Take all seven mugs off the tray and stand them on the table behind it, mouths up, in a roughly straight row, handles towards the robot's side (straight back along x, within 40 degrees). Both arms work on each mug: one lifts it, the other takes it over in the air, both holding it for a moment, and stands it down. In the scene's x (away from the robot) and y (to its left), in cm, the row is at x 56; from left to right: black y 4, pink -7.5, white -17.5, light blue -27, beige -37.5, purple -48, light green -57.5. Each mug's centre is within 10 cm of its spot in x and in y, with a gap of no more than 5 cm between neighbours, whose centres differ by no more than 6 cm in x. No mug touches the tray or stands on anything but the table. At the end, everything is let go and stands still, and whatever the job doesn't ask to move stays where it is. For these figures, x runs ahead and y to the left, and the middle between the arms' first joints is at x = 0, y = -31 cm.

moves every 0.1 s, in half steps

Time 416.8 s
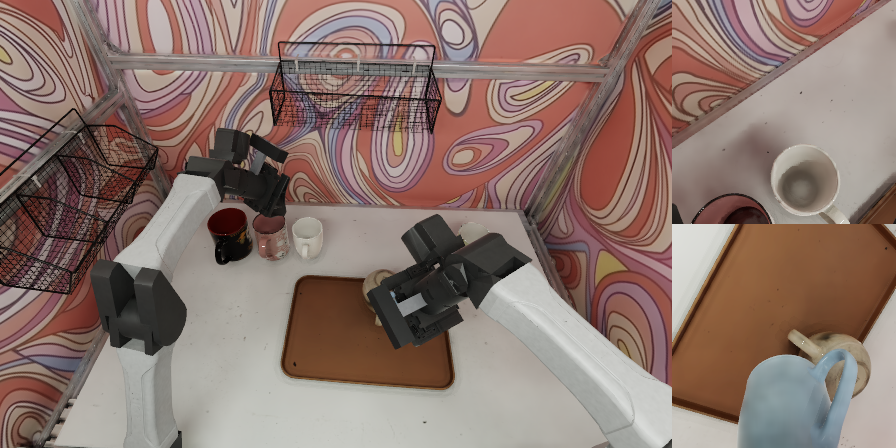C547 R541649339477593527456465583065 L466649403551567554574499432040

R489440521531510540490 L576448443482498467500
R491438521533510540490 L576446443482498467500
R493430520537510542490 L578442439480500465500
R493424520539508542490 L578440439480500463500
R491424521539506542490 L572442441480498463500
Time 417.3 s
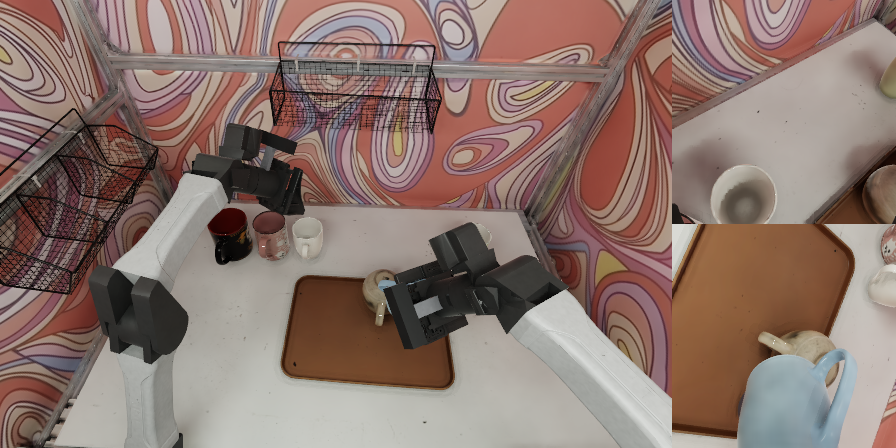C547 R543647341464584541469448580065 L479642396560562551573482434040

R493418520539506542490 L574440437478500463500
R491414521541504541490 L576438435478500463500
R491414519541504539490 L572444437478502465500
R493410516545502539490 L570442437478502465500
R495406514547500539490 L570440435478502463500
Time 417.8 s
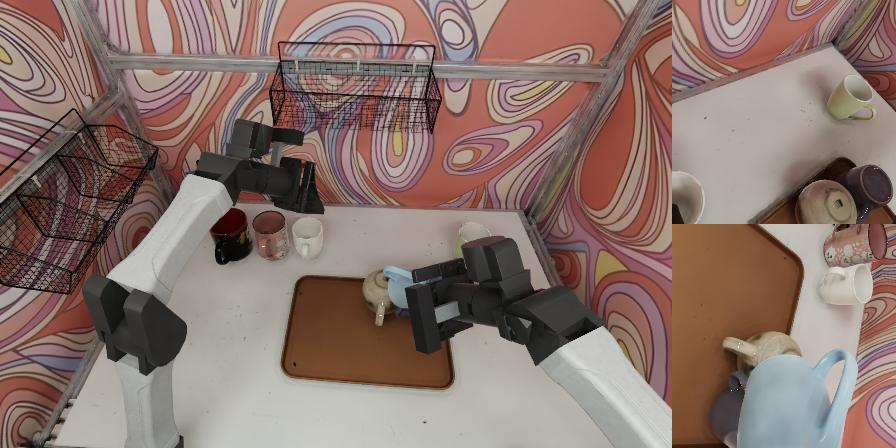C547 R545642342453570554482432572065 L490633386570556545570464438040

R495404512546500537490 L564442440478502465500
R497398510548500537490 L566442436476504465500
R495394508550498537490 L566446432474506466500
R496394506550498535490 L562452434472506470500
R498392500552496533490 L560450430472508470500
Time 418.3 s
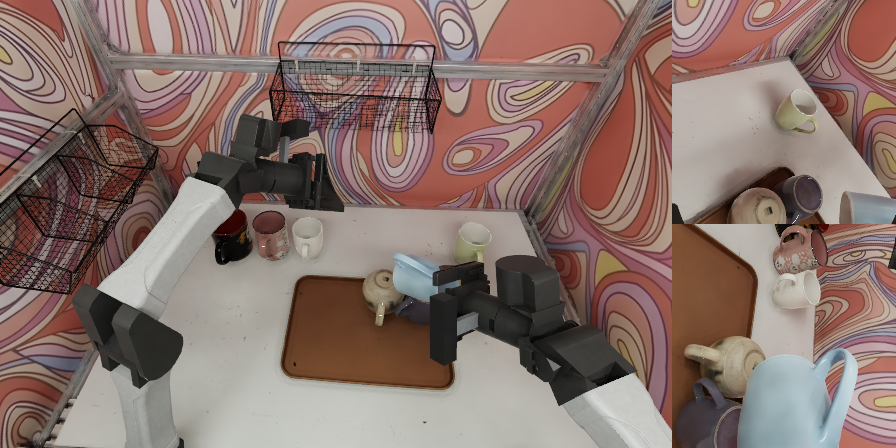C547 R548637341446551567496419559065 L501623376578548540562446442040

R500388496554496533490 L557448426470508470500
R500388494554494531490 L552448431472508470500
R501386490556494528490 L549444425470508470500
R501384486560492528490 L547446423468510472500
R501388482558492526490 L543452427468510474500
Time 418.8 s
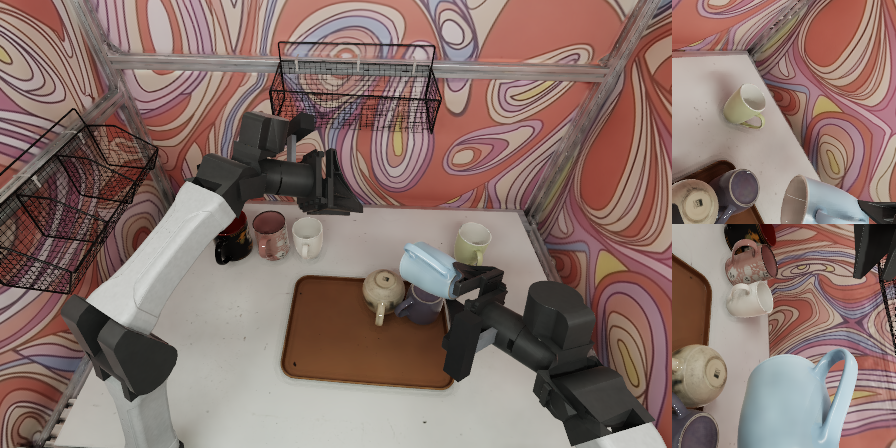C547 R551632339442530576507409541065 L510613364586540532551431449040

R500386474560492524490 L543452423466512476500
R500384470562490522490 L541450421464512476500
R502386468559492518490 L537452423467512478500
R503386460561492516490 L533448420466514476500
R501386454563490514490 L529446420467514478500
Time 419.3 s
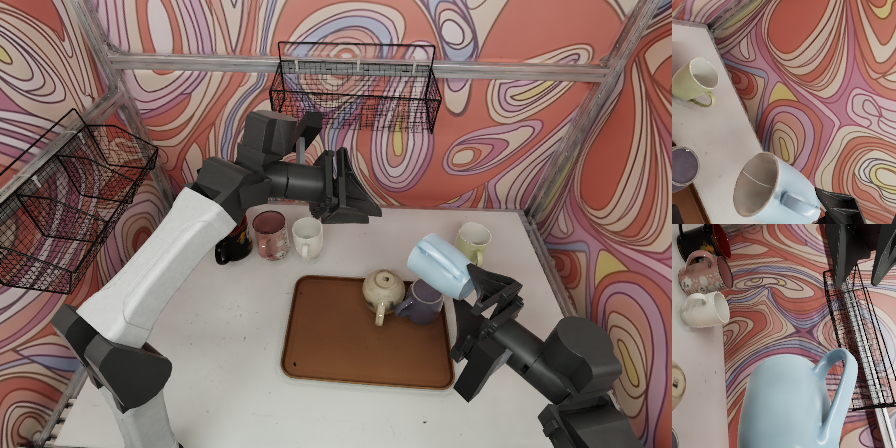C547 R553626335439507579515403520065 L516604351592534522540418459040

R503392452561490512490 L525452424469514480500
R501398452559490510490 L524458432469514482500
R497402452555490508490 L520466443471514486500
R495408452551490507490 L517474451473512488500
R495412454544492505490 L515480459477510491500
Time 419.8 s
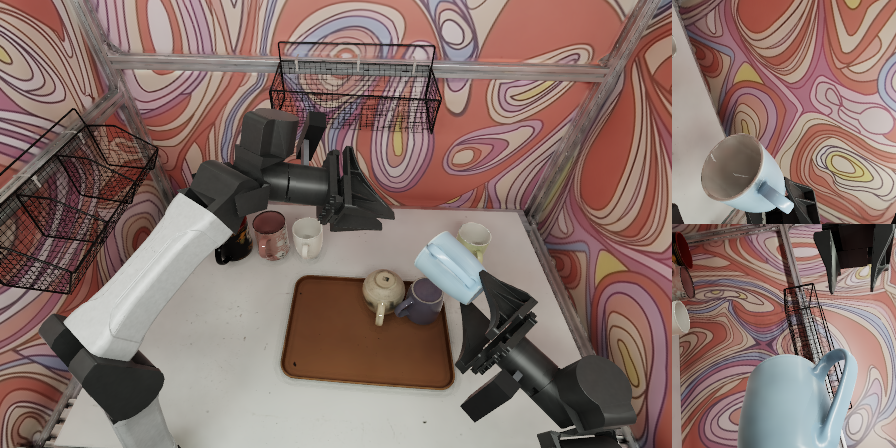C547 R554622331438489577519402501065 L520596342595528514531410468040

R497414458542494503490 L512482461481510491500
R498420462536494504490 L508486467486510493500
R498426466532496502490 L506486470488510493500
R498432466530496502490 L506488472488510495500
R498434464530496502490 L508490471486510495500
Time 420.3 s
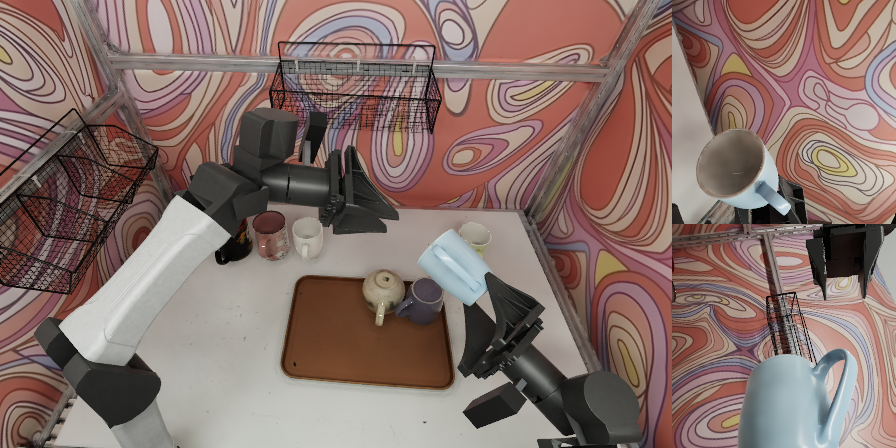C547 R555619328437482575520402493065 L521594339596526511528408472040

R498436464532496502490 L508490469486510495500
R500436466530496502490 L508490471486508495500
R500436468528496502490 L506492476490508495500
R498434470526496500490 L505494480492508497500
R496436470524496500490 L503498484492508497500
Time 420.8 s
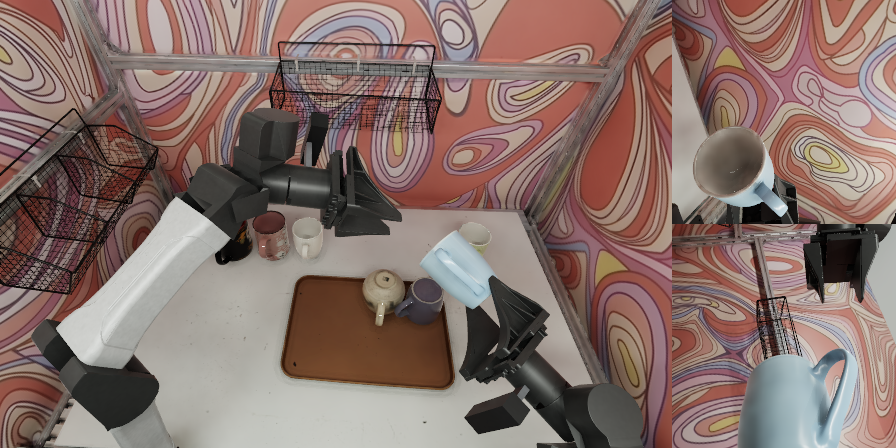C547 R555618327437477574520403488065 L521592337596525509526407474040

R496440472522496501490 L503500486492508499500
R496440474520498501490 L505500486492506499500
R498444476520498501490 L503502488494506498500
R499452480516500501490 L503502492496504498500
R499458484514500501490 L502502496
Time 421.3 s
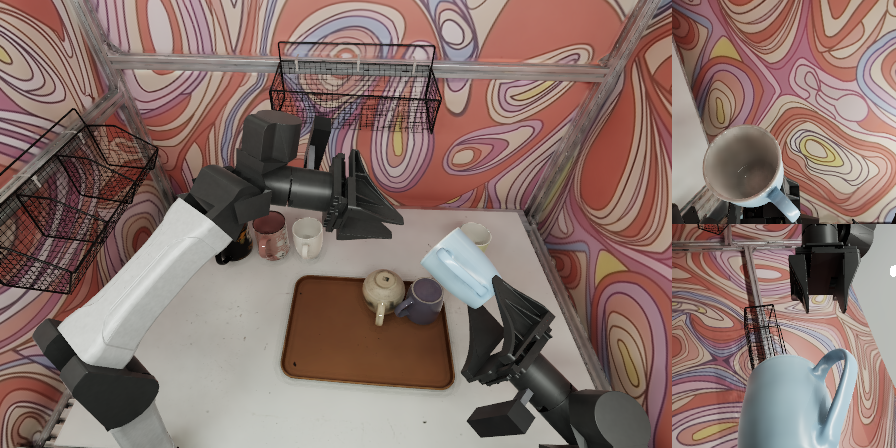C547 R554613324435472571521404481065 L522593335597524506525406477040

R499472490508500501490
R502488496
hold
R500508504
R500508504
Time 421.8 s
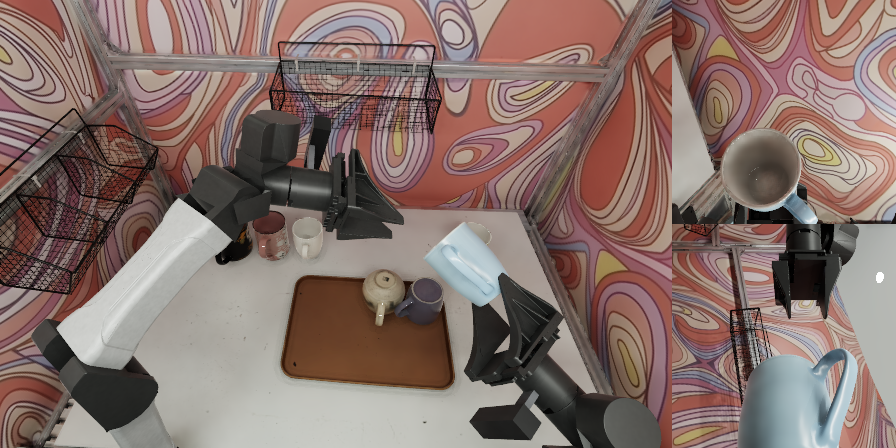C547 R554610323435469570521405477065 L522592335597523505524406476040

R500508504
R502508506
R504508506
R504508506
R504508506
R502508506
R502508504
R502508504 L529502510
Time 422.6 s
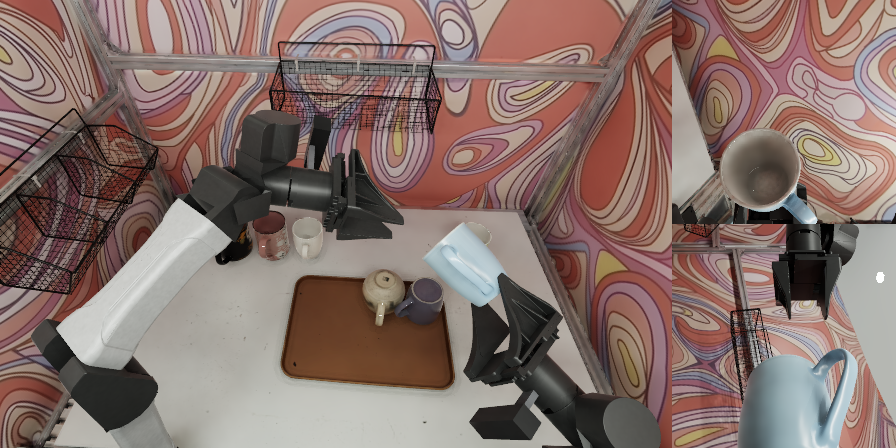C547 R554610323435469570521405478065 L522592334597523505524406476040

R502506504 L557504520
R502504502 L554504523
L568512536
L575522545498490504500
L579518547500490504500
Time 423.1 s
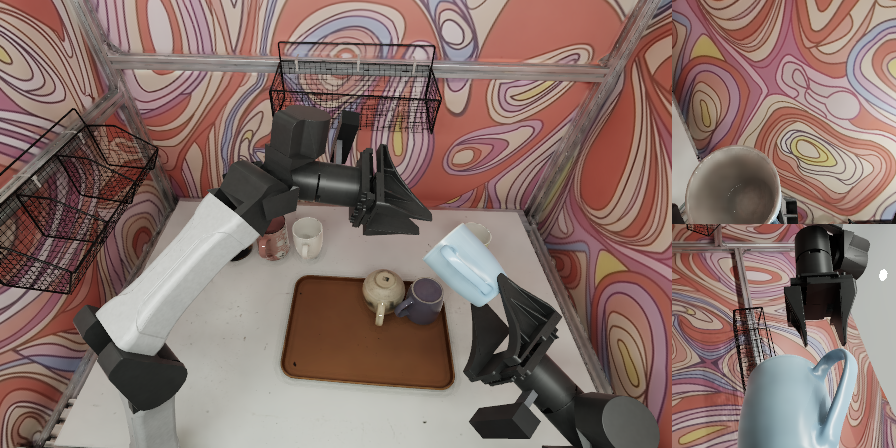C547 R554610323436470570521405479065 L531590335598521502521406473040

L574528531496490504500
L562532524494490506500
L549534521494490506500
L543528519496490506500
L537528516496490506500
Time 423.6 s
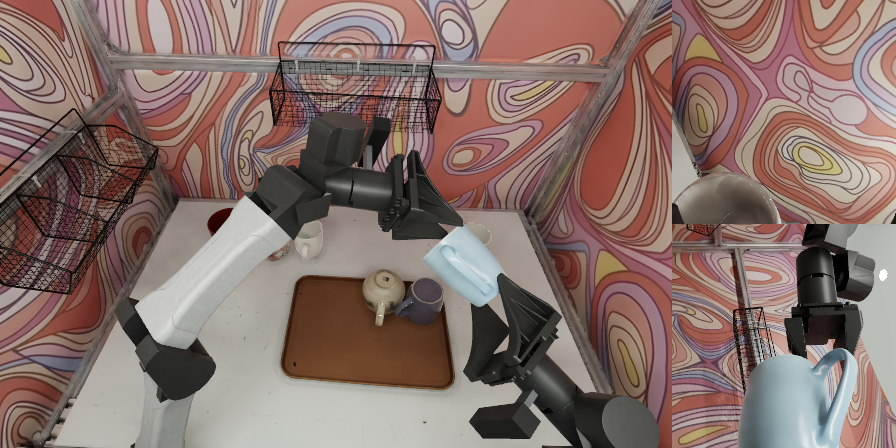C547 R554610323436470570521405479065 L542593335598521502521406473040

L533524516496490504500
L529524514496492504500
L529526516496492504500
L529528518498492504500
L531528518498492502500
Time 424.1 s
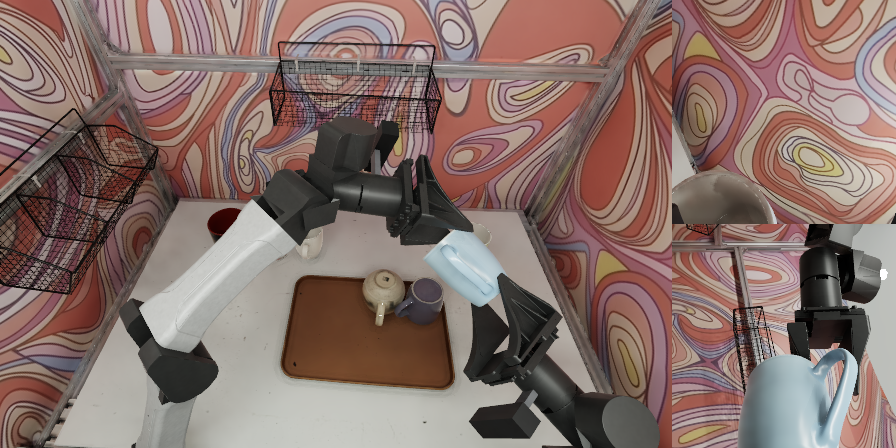C547 R554610323436470571521405479065 L545593333598522504522406473040

L529530518496492502500
L527530518496494504500
L519526519496494504500
L515520519498494504500
L515520519498494504500
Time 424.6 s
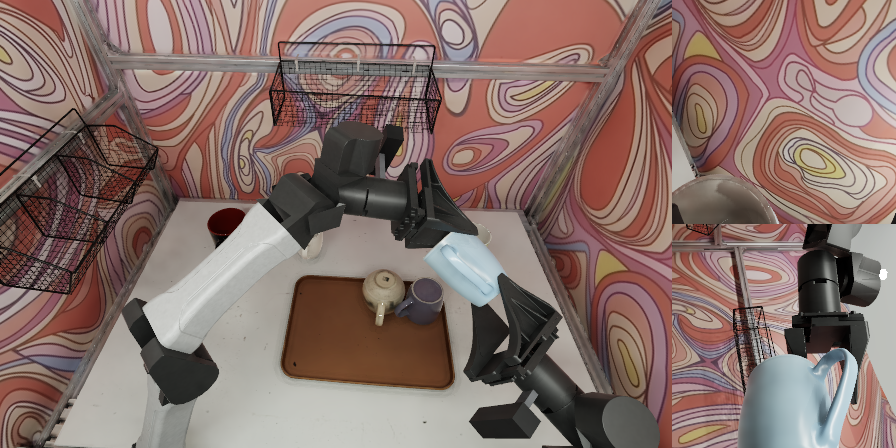C547 R554610323436470570521405479065 L547595332597522504522406473040

L515520521498494504500
L513518519498494502500
L509514513
L503504508
L502502504
